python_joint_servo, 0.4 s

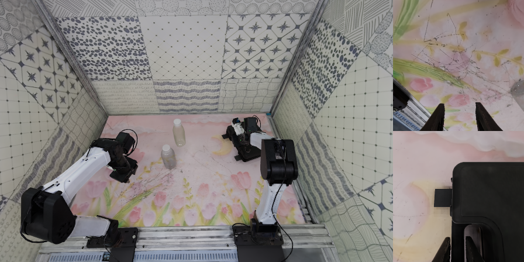R joints -2 112 70 -13 -14 -16, 477 -277 55, 55 23 -80, 33 -94 -4, 16. L joints -16 78 61 -71 -1 -79, 220 249 132, 1 -1 -100, 90 -43 1, 36. Camera -129 -58 879, 63 0 -77, -1 -100 -1
right.servo_j([-0.039, 1.951, 1.215, -0.224, -0.250, -0.281])
right.gripper.move(0.016)
left.servo_j([-0.273, 1.370, 1.068, -1.236, -0.013, -1.387])
left.gripper.move(0.036)

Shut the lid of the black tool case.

right.servo_j([-0.045, 1.968, 1.218, -0.208, -0.199, -0.294])
right.gripper.move(0.001)
left.gripper.move(0.037)
